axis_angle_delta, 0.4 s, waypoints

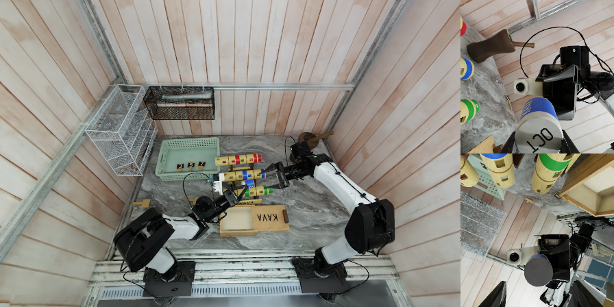R 288 -87 231, -3 89 -46, -88 -24 -41, 58. L 258 -1 221, 54 -83 12, -39 -12 91, 34. Camera -118 62 904, 63 -1 -77, -2 -100 0

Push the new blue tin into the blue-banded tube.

right position: -1.4 5.3 0.1; rotation: 0.60 0.43 0.67 1.2
left position: -0.2 0.0 0.3; rotation: -0.19 -0.30 -0.94 0.5; gripper: 2.2
